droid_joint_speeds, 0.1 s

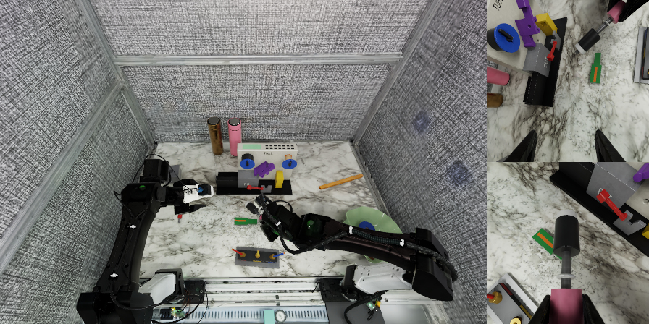R joints 63 77 53 -28 18 17, 207 -16 148, 54 37 -75, 63 -78 7, 28. L joints 2 66 67 -65 38 82, 249 208 243, 36 -61 -71, -92 -13 -36, 55. Camera -118 64 887, 63 0 -78, -1 -100 -1

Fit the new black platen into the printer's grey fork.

[0.07, 0.41, 0.04, 0.06, 0.59, 0.48, 1.00, 0.00, 0.00, 0.00, 0.00, 0.00, 0.00, 0.40]
